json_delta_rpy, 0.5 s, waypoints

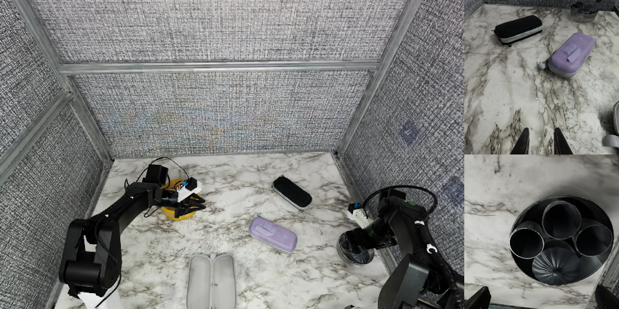R 228 -428 100, 6 4 -100, 16 -99 -3, 92. L 387 100 142, 7 -89 -45, -100 -9 2, 21. Camera -64 19 864, 69 -4 -72, -5 -100 1

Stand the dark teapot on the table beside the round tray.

{"right": {"position": {"x": -11.8, "y": -17.2, "z": -1.0}, "rotation": {"roll": -1.7, "pitch": 3.9, "yaw": -4.0}}, "left": {"position": {"x": 0.1, "y": 0.1, "z": -0.1}, "rotation": {"roll": 0.0, "pitch": -0.1, "yaw": 0.0}, "grip": 0.24}}
